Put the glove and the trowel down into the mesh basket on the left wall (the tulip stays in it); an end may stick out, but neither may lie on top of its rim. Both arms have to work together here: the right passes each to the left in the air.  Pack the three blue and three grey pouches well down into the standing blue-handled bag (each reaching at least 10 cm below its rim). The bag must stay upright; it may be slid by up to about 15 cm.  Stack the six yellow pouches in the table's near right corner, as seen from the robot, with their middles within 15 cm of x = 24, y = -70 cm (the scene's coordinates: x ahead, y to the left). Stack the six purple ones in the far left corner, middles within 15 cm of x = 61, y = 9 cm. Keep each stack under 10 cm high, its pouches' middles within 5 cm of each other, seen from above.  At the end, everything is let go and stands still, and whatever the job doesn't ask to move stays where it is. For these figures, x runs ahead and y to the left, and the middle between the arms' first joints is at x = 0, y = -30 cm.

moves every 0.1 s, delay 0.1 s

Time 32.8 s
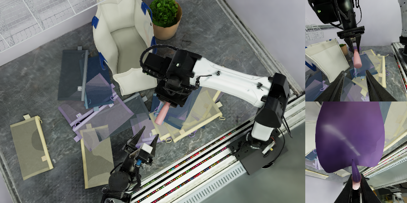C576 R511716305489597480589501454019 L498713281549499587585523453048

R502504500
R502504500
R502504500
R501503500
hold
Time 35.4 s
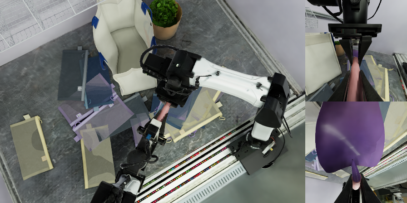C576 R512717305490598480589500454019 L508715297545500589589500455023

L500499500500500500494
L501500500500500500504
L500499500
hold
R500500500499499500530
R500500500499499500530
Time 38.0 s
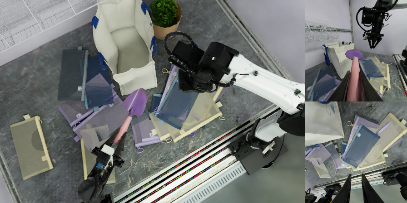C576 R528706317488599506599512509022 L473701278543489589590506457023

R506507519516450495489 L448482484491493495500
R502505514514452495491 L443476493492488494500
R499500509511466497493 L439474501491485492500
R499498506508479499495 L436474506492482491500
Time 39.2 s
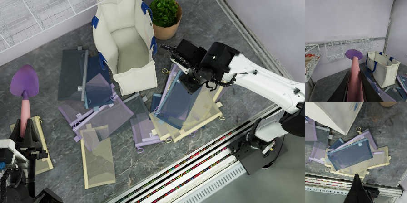C576 R530710323489598515576499565000 L414663281492491599600503508023

L429482513490478491500
L430484512490478491500
L429491510490478491500
L428495509489478490500
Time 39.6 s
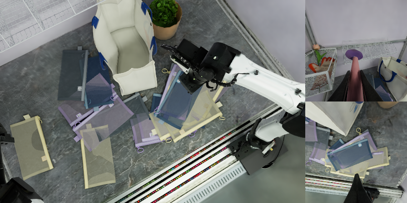C576 R529710324488598515576499565000 L394650287473495596596501527023

L426502506489478489500
L425507504488478489500
L428517503487479488500
L432525502485481487500
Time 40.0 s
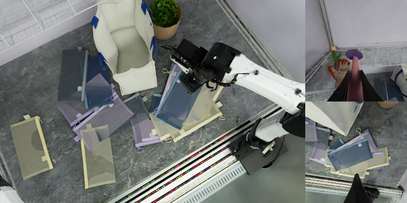C576 R529710324488598515576499565000 L372643291455502589589500545023

L451537502482487485500
L469546500479492483500
L484551499477496482500
L491552499476498481500
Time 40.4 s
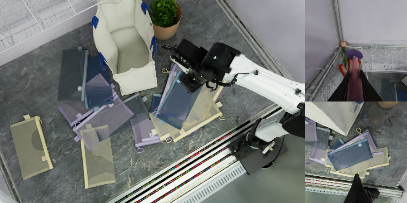C576 R529710323488598515576499565000 L358647293446517582583498555023

L490541503480499485500
L488532508484500489500
L492528506489500491500
L497526502491500492500
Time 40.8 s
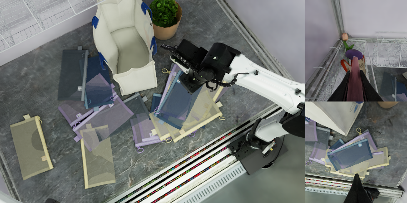C576 R529710323488598515576499565000 L353650294446532578582500557023

L502526500493500492522
L502519501495500495522
L500517502496500496514
L500517502496500496500
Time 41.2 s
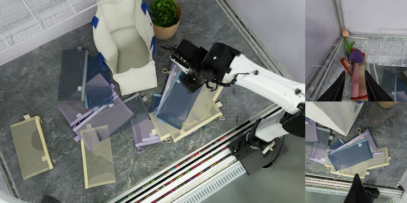C576 R529710323488598515576499565000 L353653294446537576582499558043

L501517503497501496500
L500514503497501496500
L499511502498500497500
L499508502
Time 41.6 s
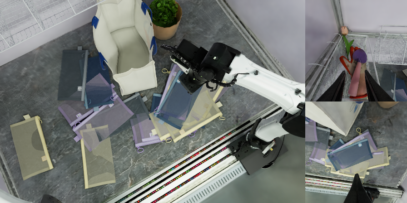C576 R529710323488598515576499565000 L353656294448540575582499557044

hold
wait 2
L508485491503501502500
L514471482505502504500
R497502484505497506500 L530467469509503506500
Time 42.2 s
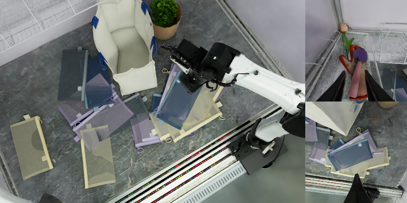C576 R529710323488598515576499565000 L353657294448541575582499557044

R494503467510494512500 L545463459513504508500
R478510457512487513500 L558481454510505499500
R458509463513483514500 L561501458506507488500
R439516477511482509500 L557517471503510481500
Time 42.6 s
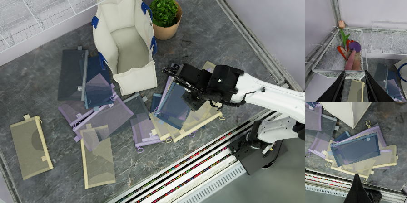C576 R529715310482597517567499574000 L368656283452539578584494554044

R432525485509483503500 L554534476499512474500
R429528492508483500500 L550544482497512472500
R425523495508482501500 L547546485496512472500
R421517497507481503500 L546547488496513473500
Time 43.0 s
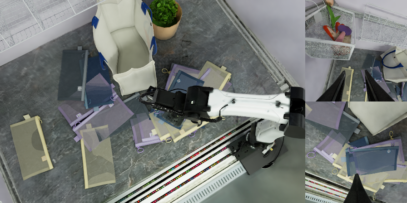C576 R512726301481597518551494586000 L382668277470551581585475547044

R421517498505480503500 L544545489496513475500
R421520503502480504500 L542546490497513476500
R423522507499480505500 L541548491497514475500
R426523517496483508500 L541550491496514474495
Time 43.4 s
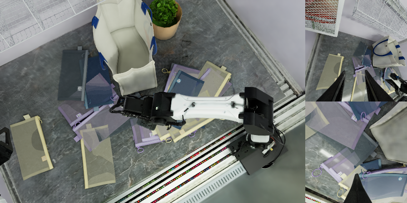C576 R489735300479596517535491593000 L394684274495561579581456540044

R427523525493486511500 L540551491496513473495
R446523528495492511500 L542553490496513472500
R462524524497495509500 L544551490497512472500
R480521511498497506500 L544549491497512472500
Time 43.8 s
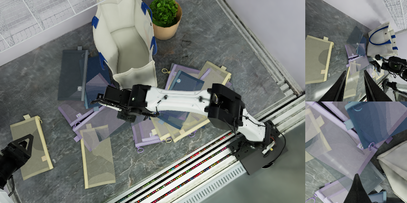C576 R471745307472595510526497596000 L404702272520565573571439535039

R484517504499497505500 L544547492497512472500
R488514502500497505500 L543547493498512472500
R492515502500498504500 L545547494498512472500
R499518500500498501500 L545548494497511471500
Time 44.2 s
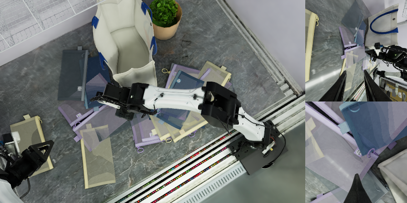C576 R468749309469595509526499597000 L415720270545561565556424533039

R503517499499498500500 L544548494495509470500
R502514499 L532528495497505478500
R503513499 L521508497500502485500
R503513499 L511491499502499492500
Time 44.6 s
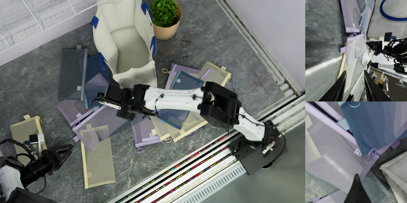C576 R468751309468594510526499597000 L425737268565553555540415534039

R503513499 L507487500503499494500
R503513499 L507488499502498494500
R503513499 L507488499502498494500
R503513499 L506490499501498494500
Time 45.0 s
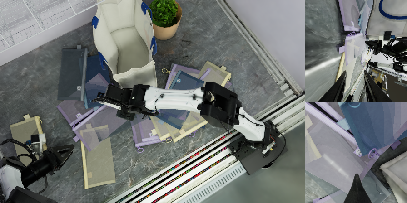C576 R468751309468594510526499597000 L426737268566551556539414532039

R503513499 L505492499500499496500
R503512499 L504495499
R504512499 L502497499
R504512499
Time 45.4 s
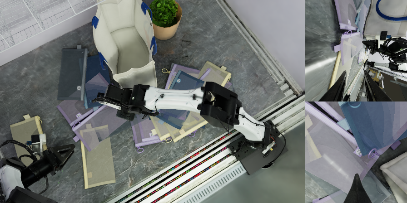C576 R468751309468594510525499597000 L427735268567547557535412532039

R504512499
R504512499
R504512499
R504512499
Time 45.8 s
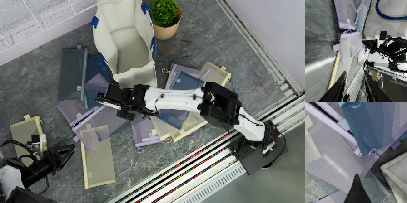C576 R468751309467594510525499597000 L428735268567547557535412532039

R504512499
R504512499
R504512499
R504512499 L500512507501498502500
R504512499 L500522514502496503500
R504512499 L505528516502496503500
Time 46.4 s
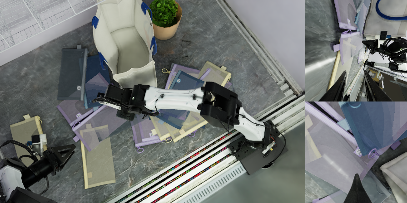C576 R468751309467594510525499597000 L428736268567547557535412532039

R504512499 L508528518503497503500
R504512499 L504527514503498502500
R504512499 L499525509502499502500
R504512499 L496525506501499501500
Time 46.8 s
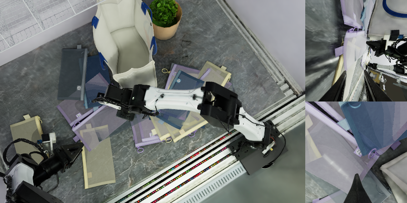C576 R468751309467594510525499597000 L433743271566548558536412532039

R504512499 L499529502499499497500
R504512499 L501524501498499496500
R504512499 L501517501499499497500
R504513499 L501514506
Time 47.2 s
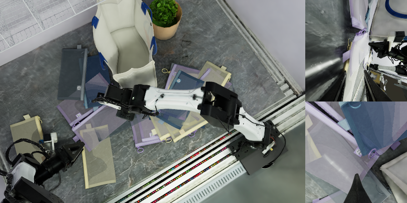C576 R468751309467594510525499597000 L432747272566547559535412532039

R504513499 L503514510499498500500
R504512498 L506514513
R504512498498499498500 L508514512
R505512498498499498500 L509514511497500502500
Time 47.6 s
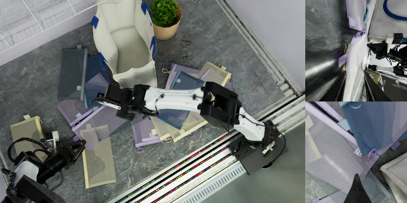C576 R468751309467594510525499597000 L434747274566544561531410531039

R505512498498499497500 L509514510496500503500
R505512498498499497500 L511504508496501502500
R505512498498499497500 L512495507497501501500
R505512498498499497500 L511485506502501496495
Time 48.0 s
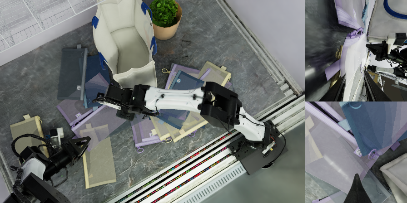C576 R467751309466594510525499597000 L439747277567544560531410531039

R506512498498499497500 L508476507508500492495
R506513498498499497500 L504476507509500490492
R506513498498499496500 L501477509510500490492
R506513498498499496500 L498482509508499493492
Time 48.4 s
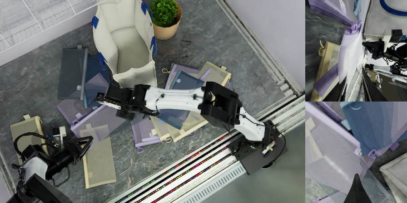C576 R467751309466593510525499597000 L441743277570539560528408528030

R506514498498499496500 L498489508506499495492
R507515498498499496500 L499495506504499496492
R507515497498499496500 L498497505503499496492
R507515497498499496500 L497498505503499497492
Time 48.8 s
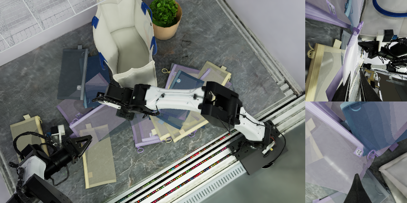C576 R467750309465593510525499597000 L441740278571535561525406525019

R507515497498499496500 L497498505503499497492
R507515497498499496500 L498499505503499498494
R507515497498499495500 L498500503502499498495
R507515497498499495500 L498500502501499499495
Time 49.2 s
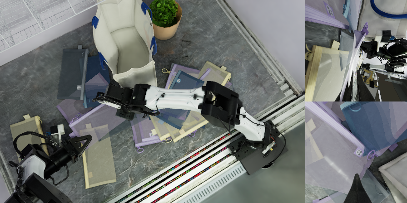C576 R467750309465593510525499597000 L441739279571533562523405523007

R507515497498499495500 L498500502501500500495
R507515497498499495500
R507515497498499495500
R508516496498499495500
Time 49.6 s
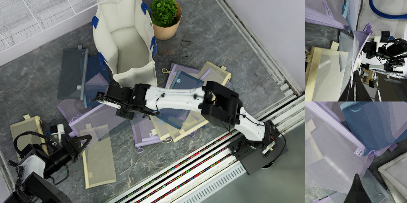C576 R467750309465593510525499597000 L441739279571531563522405522002

R508516496498499495500 L499501500500500501506
R504510497498499495500 L501498499499500499500
R501504498498499495500 L504496497498500498500
R505480499500500501500 L507478491498501496500
R509457500503502508500 L510461485498501494500
R528442493506506508500 L507449484500500496500
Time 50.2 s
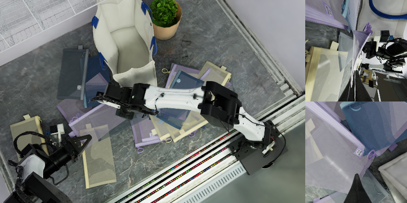C576 R468750309466594509525499597000 L442738279572531562521405523002

R540428488509510508500 L502442485504499500500
R552429485509515505500 L499455490505498501500
R564437485507518502500 L501474492
R576451495502522499500 L505491492
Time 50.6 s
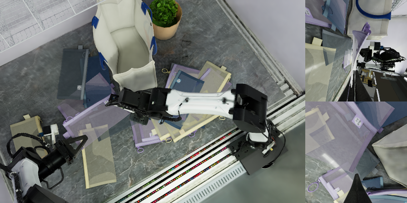C576 R483735303465593515530495595000 L441724277571528564520404519002

R583461504498524497500 L505496493
R586467510496524496500 L504497493
R587470515495523496500 L503498494
R585472524494523495500 L503498494
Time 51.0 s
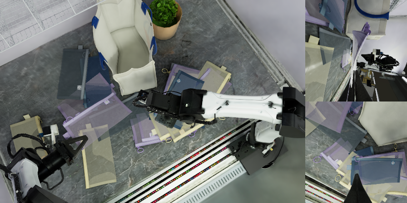C576 R509725302474595519548496588000 L442723277572527564519404519002

R581474528492521494500 L502499495
R555476551491523494500 L502500496
R533479570491524494500 L502502496
R511483554494515497500 L501503497
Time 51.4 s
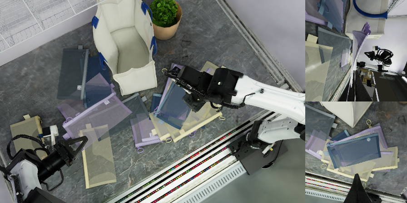C576 R533718316486597517570498571000 L442722276572527564519404519002

R500488527498505500500 L501503498
R499490499499497501500
R499488496500497502500
R498488499502498503500
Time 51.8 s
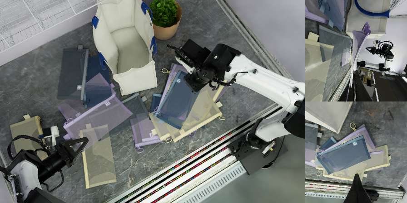C576 R535718326491599514577498563000 L442722275572528564519404520002

R497487501502499503500
R497487502503499503500
R497488502502499503500
R498492501
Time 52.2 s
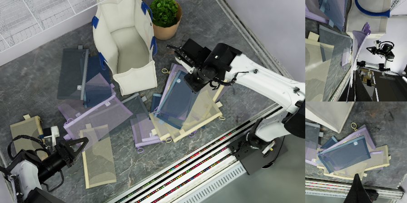C576 R534716326490599514577499564000 L442722275572528563519404520002

R500496500
hold
hold
hold
